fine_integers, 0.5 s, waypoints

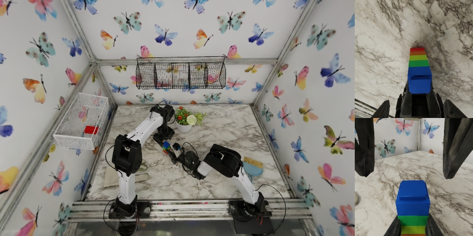R 317 115 62, 64 76 -9, 76 -65 0, 31. L 324 131 136, -7 -6 -100, 74 -68 -1, 61. Camera -117 65 897, 63 -1 -78, -1 -100 0
31693,11483,6238,-17963,-8371,-16359,3057,32396,13115,13572,28508,12504,-1297,6063

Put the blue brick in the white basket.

31722,11450,6179,-17846,-8336,-16458,0,33244,13285,9730,28213,13351,-885,5964
